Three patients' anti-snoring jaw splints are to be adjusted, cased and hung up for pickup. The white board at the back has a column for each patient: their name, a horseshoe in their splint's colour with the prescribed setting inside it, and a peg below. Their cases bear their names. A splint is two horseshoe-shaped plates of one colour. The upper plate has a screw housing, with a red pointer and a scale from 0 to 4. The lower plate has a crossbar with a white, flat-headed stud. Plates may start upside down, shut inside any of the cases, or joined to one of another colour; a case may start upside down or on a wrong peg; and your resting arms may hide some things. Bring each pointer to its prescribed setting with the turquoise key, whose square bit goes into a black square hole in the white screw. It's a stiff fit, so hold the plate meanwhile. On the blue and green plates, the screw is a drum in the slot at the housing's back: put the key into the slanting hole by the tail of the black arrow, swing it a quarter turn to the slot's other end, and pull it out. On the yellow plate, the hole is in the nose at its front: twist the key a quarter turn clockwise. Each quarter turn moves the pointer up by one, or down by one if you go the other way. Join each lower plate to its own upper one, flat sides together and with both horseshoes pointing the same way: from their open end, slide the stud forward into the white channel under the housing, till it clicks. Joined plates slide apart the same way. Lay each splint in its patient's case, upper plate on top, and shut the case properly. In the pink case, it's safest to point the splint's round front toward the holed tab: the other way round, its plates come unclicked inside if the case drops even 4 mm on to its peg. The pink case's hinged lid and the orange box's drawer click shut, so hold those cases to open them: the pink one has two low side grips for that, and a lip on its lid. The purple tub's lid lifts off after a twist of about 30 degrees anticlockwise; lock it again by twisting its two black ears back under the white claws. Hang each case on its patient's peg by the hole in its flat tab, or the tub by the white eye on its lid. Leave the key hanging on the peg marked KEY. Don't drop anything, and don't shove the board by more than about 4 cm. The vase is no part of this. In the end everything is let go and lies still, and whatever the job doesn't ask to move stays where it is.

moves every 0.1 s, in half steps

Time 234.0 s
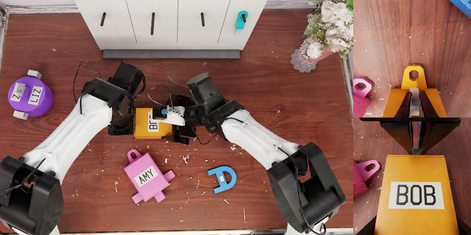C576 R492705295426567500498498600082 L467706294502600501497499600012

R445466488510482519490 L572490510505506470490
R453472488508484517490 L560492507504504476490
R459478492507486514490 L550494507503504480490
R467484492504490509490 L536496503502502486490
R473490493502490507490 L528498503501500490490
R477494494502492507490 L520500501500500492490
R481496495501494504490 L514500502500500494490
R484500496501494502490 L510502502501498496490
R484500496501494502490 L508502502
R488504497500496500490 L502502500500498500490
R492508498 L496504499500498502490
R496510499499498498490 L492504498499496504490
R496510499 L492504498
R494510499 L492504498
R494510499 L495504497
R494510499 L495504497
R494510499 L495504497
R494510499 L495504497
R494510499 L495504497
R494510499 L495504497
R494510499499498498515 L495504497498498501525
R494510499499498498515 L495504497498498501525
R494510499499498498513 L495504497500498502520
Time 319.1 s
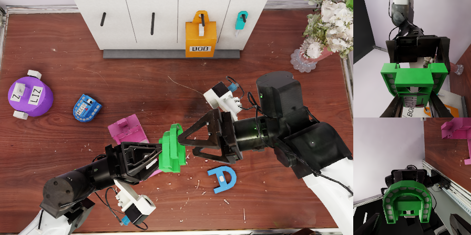C576 R509640271406532485534593488090 L497640267592475532530595487034

R556478498 L491516496489496510490
R545486487497492503500 L478520490483490516490
R522494479495492503500 L444538477469476542490
R509496480495492503500 L417564469454464567490
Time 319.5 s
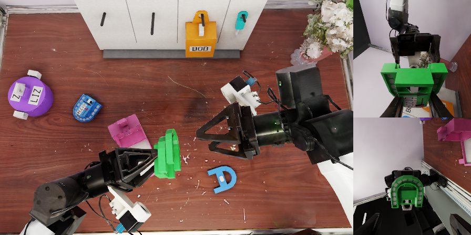C576 R516638272407533485534593488090 L492639263592483536524596484033

R503494482497494503500 L408606479443458595490
R501492488499496506500 L411644492431454619490
R500492492499496506500 L424686507428458643490
R500492492499496506500 L428714508428464661490
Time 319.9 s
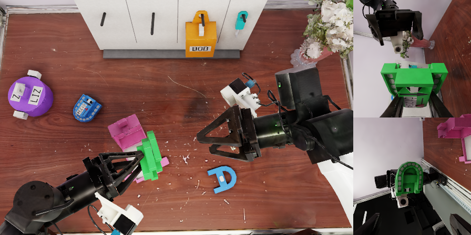C576 R516638271407532483534593488090 L485645264583523551494594468034

R500494494 L434720506437480674490
R499496496 L437716505445496676490
L429696503455512668490
L424662499465522654490
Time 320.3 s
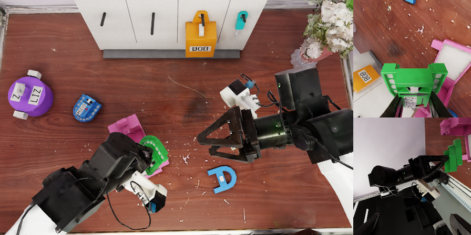C576 R516637270406530482533594488090 L484677269534588534432548444034

L432612499475528624490
L444590500480530602490
L448578493487522569490
L457568489491516545490
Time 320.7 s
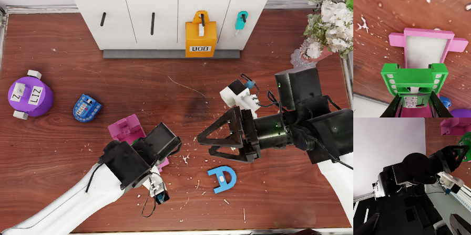C576 R516637270406530482532594488090 L481692271497597523414509450033

L466546487496510526490
L472540487496508517490
L479528486495506513490
L481520485495506511490
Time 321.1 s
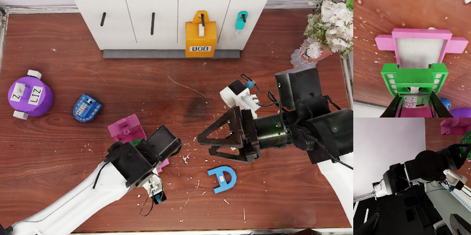C576 R516637270406530482532594488090 L479697271492597523412504452033

L481514485495504511490
L479514484495504513490
L480514482493504513490
L480512482493504513490
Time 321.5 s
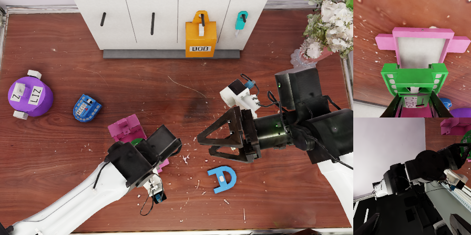C576 R516637270406530482532594488090 L479697271491597524412504453033

L482512483493504511490
L484510483494502509490
L490506489497502505490
L495502495
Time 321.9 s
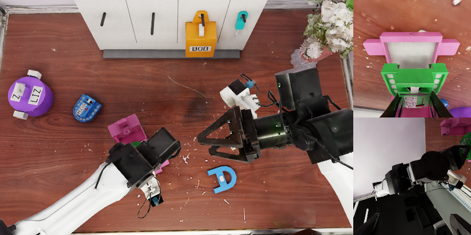C576 R516637270406530482532594488090 L477699269488597522411499454033

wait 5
L502500499
L507502498
L509504496502500500490
L511506497504500501490
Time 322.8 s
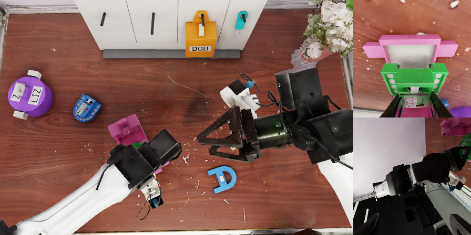C576 R516637270406530482532594488090 L477699268487597522411498455034

L511508499
L508510500
L507508504505498497490
L507506504505498497490
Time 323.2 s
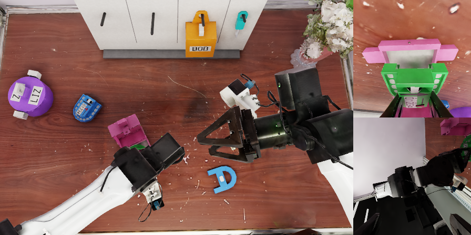C576 R516637270406530482532594488090 L478700267486597522410497456034

L507504506505498497490
L507500506503496497490
L506500508503496497490
L505500505
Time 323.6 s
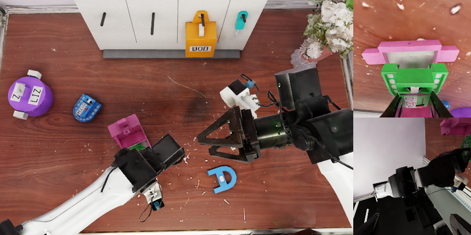C576 R516637270406530482532594488090 L478701267486596523410497456034

L505500505
L505500505
L503500505
hold
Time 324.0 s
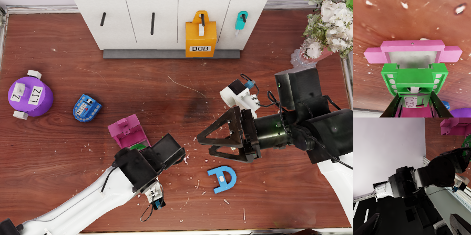C576 R516637270406530482532594488090 L478701268487596523411499455034

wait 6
L500500502
L501504502
L502506500
L502512500
L500516500
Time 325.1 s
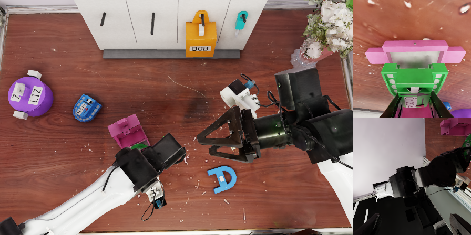C576 R516637270406530482533594488090 L479702268487596524411499455034

L498516500
L495518497
L495520497
L495520497
